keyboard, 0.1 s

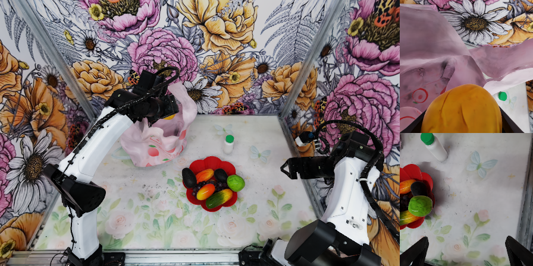R 339 574 324, -24 85 46, 97 18 18, 94. L -122 491 529, 23 71 67, 91 -40 10, 72. Camera 797, 0 76 64, 100 0 0

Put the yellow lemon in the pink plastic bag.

L> a1 x5
